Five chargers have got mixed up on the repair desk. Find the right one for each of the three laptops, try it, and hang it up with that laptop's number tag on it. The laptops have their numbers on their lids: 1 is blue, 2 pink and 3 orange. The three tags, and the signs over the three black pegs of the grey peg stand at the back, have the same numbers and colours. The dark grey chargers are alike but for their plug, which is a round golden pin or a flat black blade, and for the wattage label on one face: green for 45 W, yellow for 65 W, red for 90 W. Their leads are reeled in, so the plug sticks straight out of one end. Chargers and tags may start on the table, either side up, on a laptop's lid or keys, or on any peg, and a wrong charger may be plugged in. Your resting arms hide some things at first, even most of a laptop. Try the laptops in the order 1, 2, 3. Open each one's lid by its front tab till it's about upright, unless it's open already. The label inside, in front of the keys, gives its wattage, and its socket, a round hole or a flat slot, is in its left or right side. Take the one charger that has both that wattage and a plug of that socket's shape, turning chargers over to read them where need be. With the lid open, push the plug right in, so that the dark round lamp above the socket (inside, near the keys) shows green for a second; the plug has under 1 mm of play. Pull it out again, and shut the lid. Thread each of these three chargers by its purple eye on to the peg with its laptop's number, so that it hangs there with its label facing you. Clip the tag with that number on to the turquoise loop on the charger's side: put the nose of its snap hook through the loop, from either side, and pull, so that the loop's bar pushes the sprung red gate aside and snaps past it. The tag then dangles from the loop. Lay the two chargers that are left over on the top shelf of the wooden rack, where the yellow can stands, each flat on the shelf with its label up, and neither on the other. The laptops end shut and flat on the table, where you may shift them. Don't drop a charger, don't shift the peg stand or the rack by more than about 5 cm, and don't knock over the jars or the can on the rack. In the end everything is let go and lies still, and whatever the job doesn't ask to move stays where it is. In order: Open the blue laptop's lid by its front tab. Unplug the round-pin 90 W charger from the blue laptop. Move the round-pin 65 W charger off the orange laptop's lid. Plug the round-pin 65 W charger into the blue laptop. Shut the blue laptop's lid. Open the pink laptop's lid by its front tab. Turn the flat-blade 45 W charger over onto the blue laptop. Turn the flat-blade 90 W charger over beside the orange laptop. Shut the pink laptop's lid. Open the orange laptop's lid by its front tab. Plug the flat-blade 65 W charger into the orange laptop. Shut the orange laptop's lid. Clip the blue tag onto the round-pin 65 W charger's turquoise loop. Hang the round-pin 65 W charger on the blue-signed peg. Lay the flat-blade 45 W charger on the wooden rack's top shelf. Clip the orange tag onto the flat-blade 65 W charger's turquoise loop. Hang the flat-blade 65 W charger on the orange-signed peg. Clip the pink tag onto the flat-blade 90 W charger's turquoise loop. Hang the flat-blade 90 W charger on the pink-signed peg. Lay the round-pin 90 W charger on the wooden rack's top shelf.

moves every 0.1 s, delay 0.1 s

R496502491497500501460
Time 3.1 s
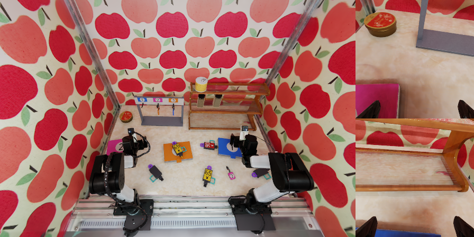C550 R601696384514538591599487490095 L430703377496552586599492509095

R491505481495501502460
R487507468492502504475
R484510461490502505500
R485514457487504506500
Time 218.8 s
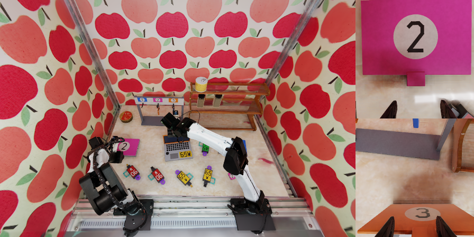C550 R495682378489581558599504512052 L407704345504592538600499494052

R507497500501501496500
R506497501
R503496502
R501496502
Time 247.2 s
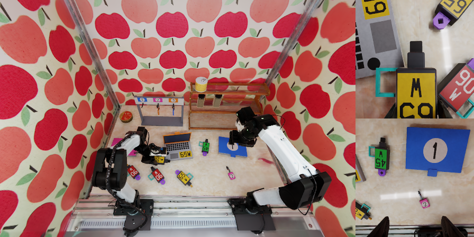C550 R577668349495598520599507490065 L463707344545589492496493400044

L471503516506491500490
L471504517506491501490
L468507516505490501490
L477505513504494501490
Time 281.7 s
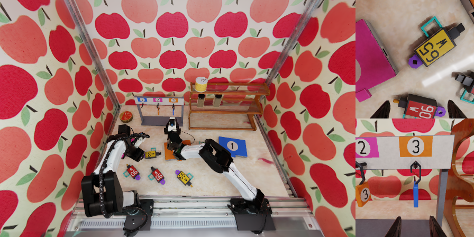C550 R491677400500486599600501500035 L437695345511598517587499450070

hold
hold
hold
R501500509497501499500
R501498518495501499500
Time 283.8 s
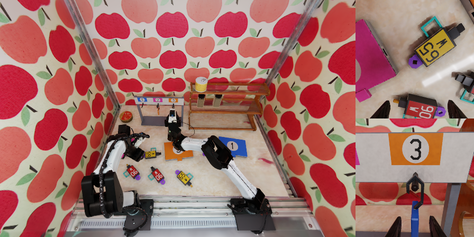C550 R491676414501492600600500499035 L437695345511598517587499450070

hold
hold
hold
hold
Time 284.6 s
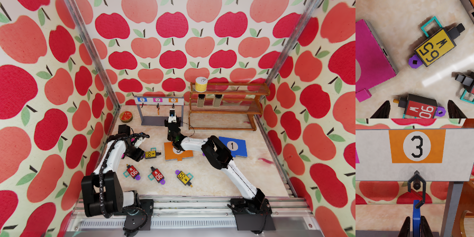C550 R492676414501492600600501499007 L437695345511598517587499450070

R499500499500500499493
R500500499500500499493
R500500500500500499493
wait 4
R499499498
R497499496
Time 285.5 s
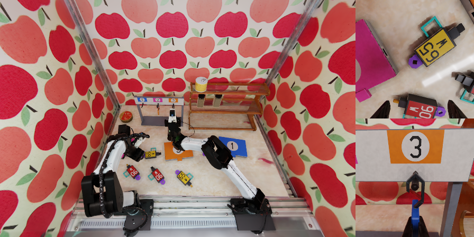C550 R492676414501492600600500499007 L437695345511598517587499450070

R497497495
R498496494
R498496492
R499495490
R499495490
R499495491
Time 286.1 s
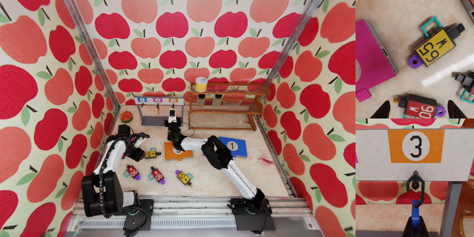C550 R491676414501492600600500499007 L437695345511598517587499450070

R498495492
R498495492
R498495492
R499495492
R498495493
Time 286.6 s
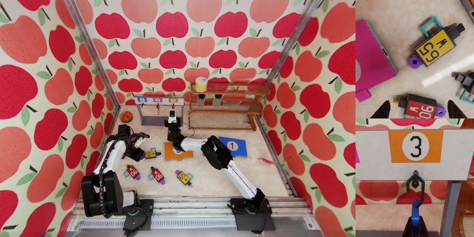C550 R491676413501492600600500499007 L437695345511598517587499450070

R499495495
R499495498
R499495499
R499496500
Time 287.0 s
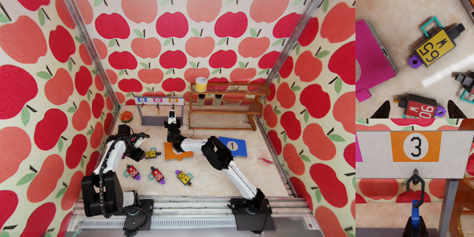C550 R491676411502493600600499498007 L437695345511598517587499450070

R499496500
R499496500
R500496501
R500497501
R500497501
R500497501
R500497501
R500497501
R500498501
R500498501
R501498501
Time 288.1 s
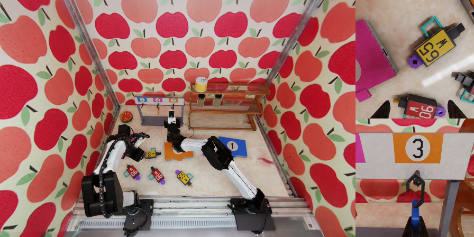C550 R491676411501493600600499499007 L437695345511598517587499450070

R500498501
R500498501
R500498501
R501498500
R500497499
R501497497
R501496495
R501495494
R501496492
R501498491
R501499491
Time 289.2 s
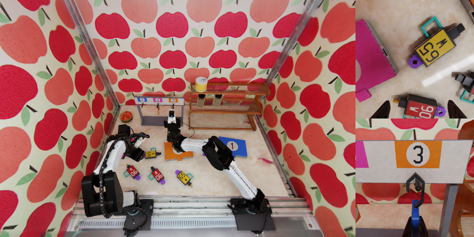C550 R491674410500492600600500500007 L437695345511598517587499450070

R501501489
R501501487
R501501482
R501501480
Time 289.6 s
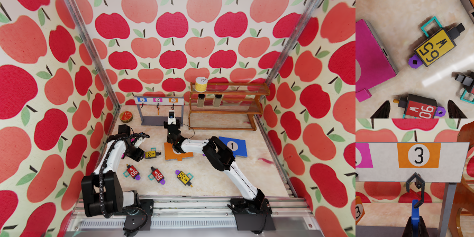C550 R491673408500492600600500500007 L437695345511598517587499450070

R501501479
R503501484
R507501488500503501494
R509502491500504501494
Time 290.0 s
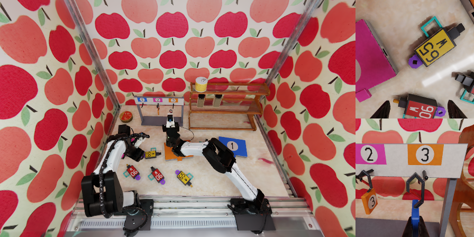C550 R488673402497492600600499503007 L437695345511598517587499450070

R509502490499504501494
R507502489500504501494
R506502488500504501494
R506502491500504501494
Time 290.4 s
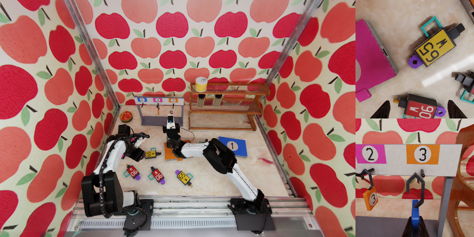C550 R489673399497492600600500503007 L437695345511598517587499450070

R507503495499504500494
R508502497499504500494
R508502498499504500494
R508504498499504500494
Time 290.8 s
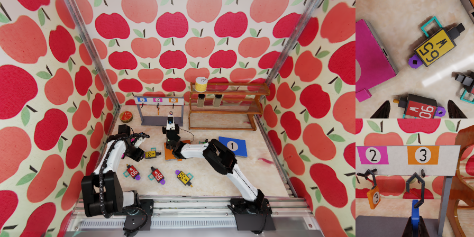C550 R489672398497492600600500503007 L437695345511598517587499450070

R508505498499504500494
R506505499499503500494
R504502499
hold
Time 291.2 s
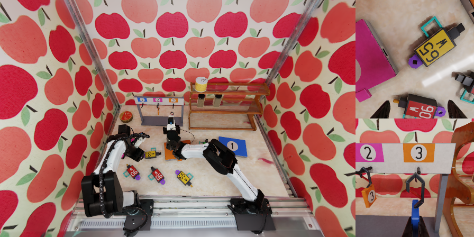C550 R490674398500493600600499500007 L437695345511598517587499450070

hold
hold
hold
hold
hold
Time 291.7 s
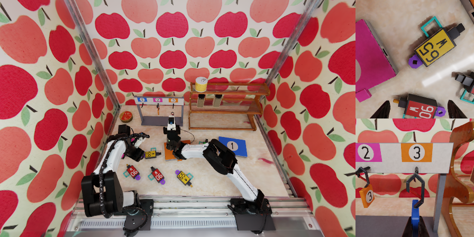C550 R491673398501493600600500499007 L437695345511598517587499450070

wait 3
R504501500500496500494 L506501498500496500500
R509502499500493499494 L512502495499493499500
R515504496499485499494 L524503490497486499500
R517502495500479501494 L531504485496479499500
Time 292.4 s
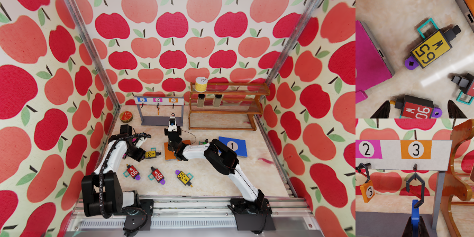C550 R492675396497494600600498503007 L440696345512598516587497452070

R520501495500475502494 L535504483496473500500
R518499496500473503494 L534505483495469500500
R514500493500471503494 L532505483495466500500
R511501490500469502494 L531506483495465500500
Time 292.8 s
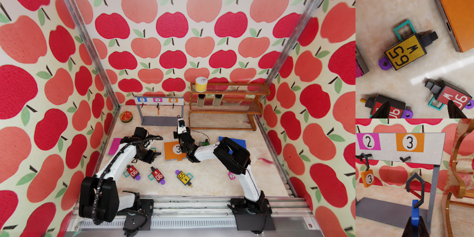C550 R503677393473498596596498527007 L456697340510599514595494469070

R510502488500469502494 L531506483495465501500
R510502487500468502494 L530507483494464501500
R510501486500468502494 L530508483494464501500
R510501485500468502494 L530506485494464502500
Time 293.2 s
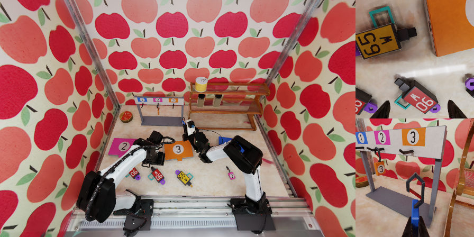C550 R510679390449500586586499551007 L469699333508599509600492495070

R510502483500467501494 L532502487496464502500
R510503481500467501494 L533501490496464501500
R511504480500467500494 L532501489496465501500
R512505479500467500494 L531502488496465502500
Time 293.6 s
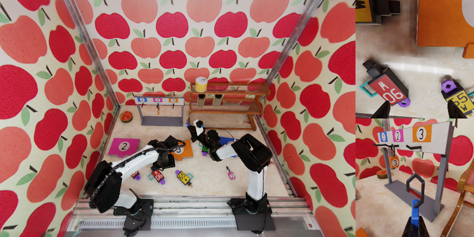C550 R516681388430501572572501570007 L481701328507600506598492519070

R513506477499466500494 L532502486496466502500
R514506476499466500494 L533502486496466502500
R507506479499474500494 L519501491497474502500
R506508480499476499494 L517501491496476502500
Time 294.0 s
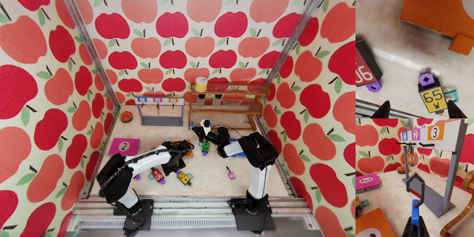C550 R523681385414501551551502586007 L494702324506600503589494544070

R507509482498478499494 L515501490496478502500
R509510485498479499494 L517501490496480502500
R510510493498485499494 L512501491497485503500
R509512493498485498494 L507501493497487503500
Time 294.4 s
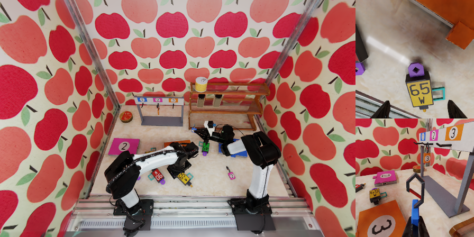C550 R525680380406501533533502594007 L501703322506600502580494560070

R508516493497485498494 L504501495497489503500
R511518495496485497494 L503501494497490503500
R511520496495487497494 L502500494497492503500
R509519496495489498494 L500500494498493503500
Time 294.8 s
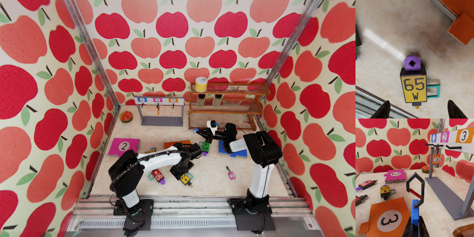C550 R528680378402501520520501598007 L505703320506600500574495568070

R508520496495489498494 L498500496498495503500
R508520496495489498494 L496500497498496504500
R509518498495490498494 L495500498499498504500
R508517499495492498494 L495500498499498504500
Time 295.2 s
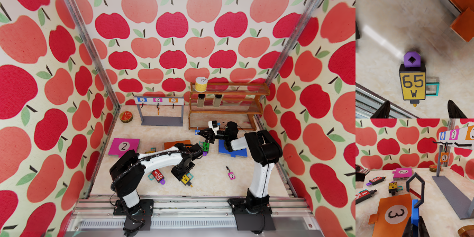C550 R530681376401502510510501599007 L506703320507600500571495570070

R505517500495495498494 L494500497499498504500
R504517502495497498494 L495500498499499503500
R503517503495498499494 L496500499
R503515504496499499494 L497500500
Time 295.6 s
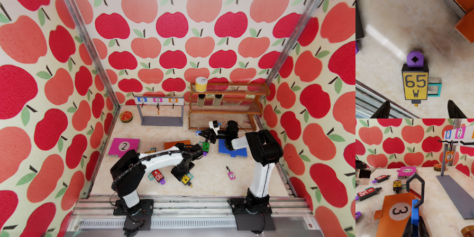C550 R531681375400502507507502600007 L505703319505600499571498571070

R503514504496499499494
R503512504497500499494
R502507502
R501504501
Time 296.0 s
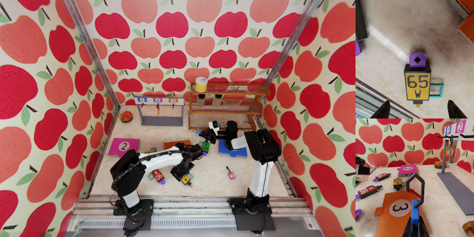C550 R531684376400503506506505600007 L505703319504600498571499571070

hold
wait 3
L500510502
L499519503500499500500
L500518502
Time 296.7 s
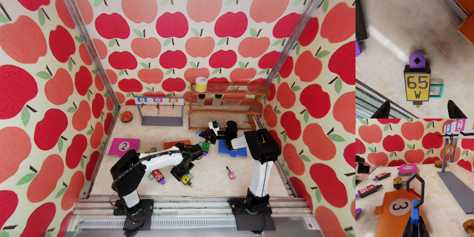C550 R532685376400504506506505600007 L505703319503600499571498571070

L498522501
L499520501
L499521501
L499520501
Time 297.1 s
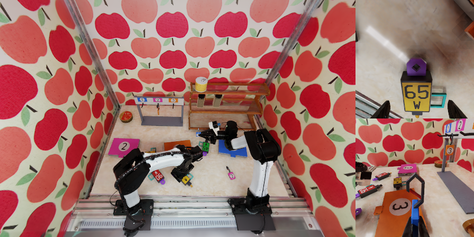C550 R532685376400504506506505600007 L505709319503600498571499571070

L499517502
L499514501
L498513501
L498513501
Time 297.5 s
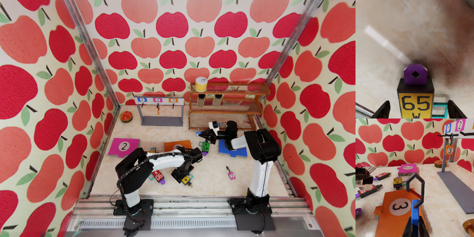C550 R532685376400504506506505600007 L505712319503600499571499571070

L497514500
L497513500
L497510500
L497508500
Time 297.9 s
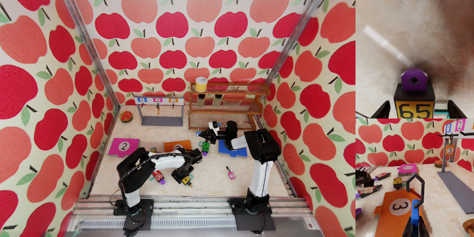C550 R532685376400504506506505600007 L505715320503600499571498571070

L497506500
L496506499
L495506499
L495506499
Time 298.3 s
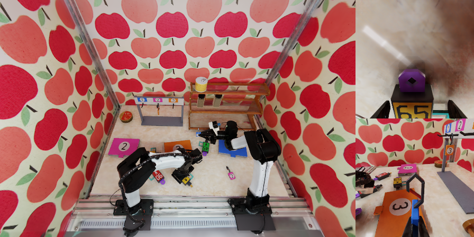C550 R532685376400504506506505600007 L506715320504600499571498571070

L496505499
L498502501
hold
hold
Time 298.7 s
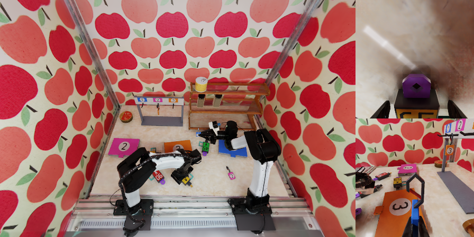C550 R532685376400504506506505600007 L505716320503600499570498571070

hold
hold
hold
L500500499500500500460
L500500499500500500460
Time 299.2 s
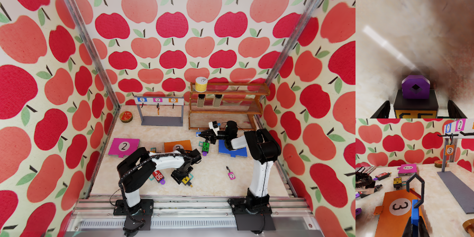C550 R532685376400504506506505600007 L505717320504600499570498571060

L500500499500500500460
L500500499500500500460
L500500500500500500460
L500500499500500500460
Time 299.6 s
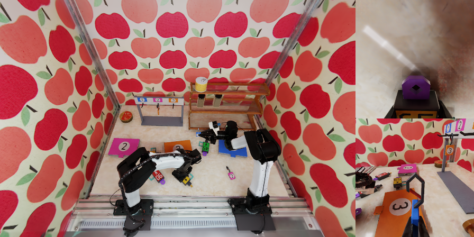C550 R532685376400504506506505600007 L505717320504600499570498571044

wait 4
R487499496 L500491500
R475498492500499500494 L500481499
R473496483 L501467501502502501490
R475495475 L502452503505503502490
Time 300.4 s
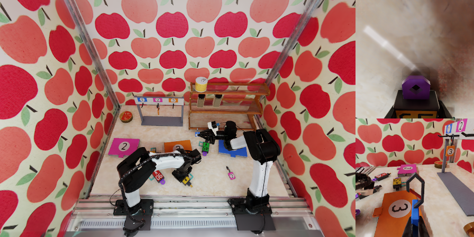C550 R528685375400503506506504600007 L504716319502600498570500571044

R487494477 L507449512512506503490
R494489481 L507453517517509505490
R497485490503501501494 L503463519520511508490
R497487493503501501494 L500467522522512510490
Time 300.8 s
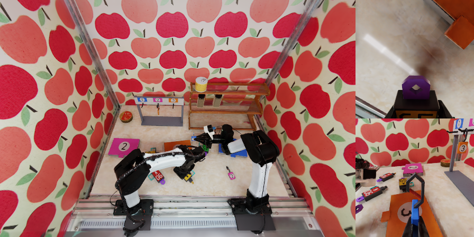C550 R524685368400504505505506600007 L506705323498599511575494566044

R497490495 L501466525523513510490
R497492494 L504464528524513510490
R497492494 L505463529525514510490
R497492494 L505464529526514510490
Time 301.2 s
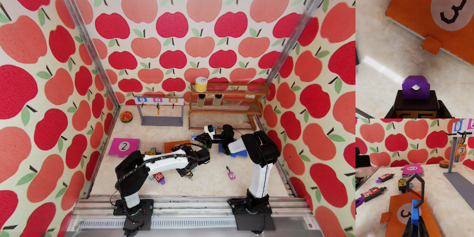C550 R524685368400504506506506600007 L507698329491595531583490555045

R498492495 L505465529526514511490
R499494497 L506464530526513511490
R500498499 L509461532527513510490
L511460533528513509490
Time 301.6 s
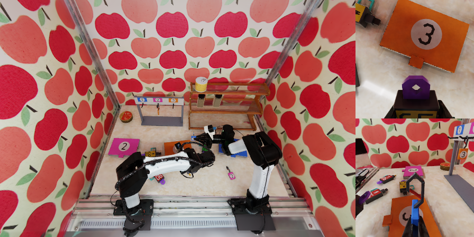C550 R524683367400503505506504600007 L506694334486586548590490544045

L512460532528514509490
L512459532528514509490
L511459531529514509490
L510459530529513509490
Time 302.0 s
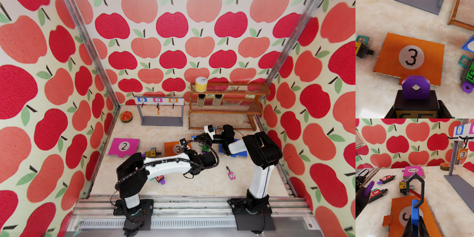C550 R524683367400503506506504600007 L508687342485571569596493527045

L509455530529513508490
L510451531530513507490
L511449530530512506490
L512447530531512506490
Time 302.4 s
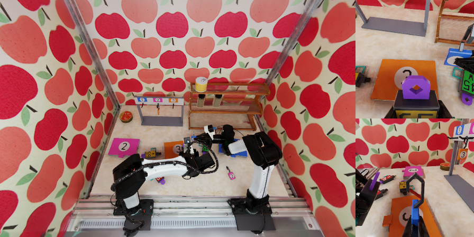C550 R524683367400503506506504600007 L509683348489556582599501513045

L513445531531511505490
L511445530530510503490
L511446524525506500490
L511446521523505497490
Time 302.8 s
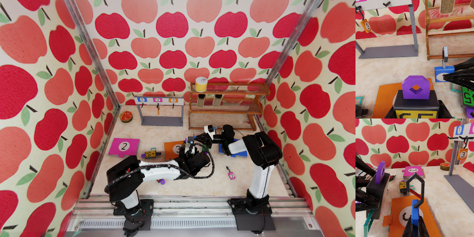C550 R524683367400503506506504600007 L510679355497537593599512499044

L510447518521504496490
L506453516519504496490
L504458514517503496490
L505462511514503495490
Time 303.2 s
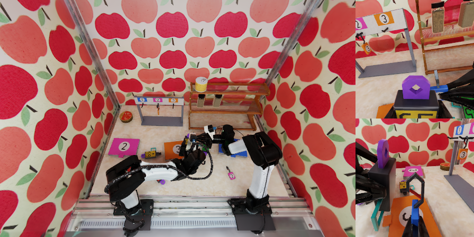C550 R524683367400503506506504600007 L512673359501523597598517494044

L507465510513504495490
L507468510512505495490
L507471511512505496490
L507475509510504495490
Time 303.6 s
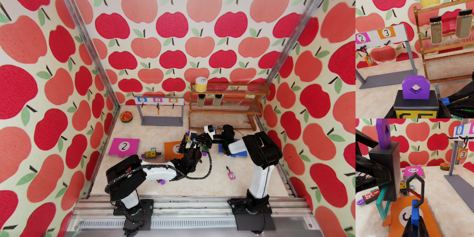C550 R524683367400503506506504600007 L512668361504515599598520493044

L507476506508504494490
L506477504507503493490
L505479503506502493490
L504480503505502493490
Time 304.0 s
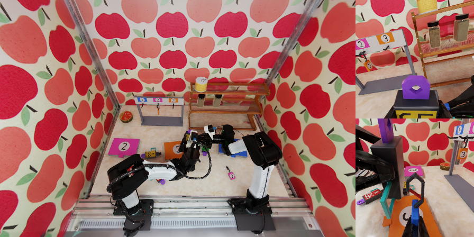C550 R524683367400504506506505600007 L513667363506512599597522492044

L504481503505502493490
L503483503504501493490
L502485502504501494490
L502488501503501495490
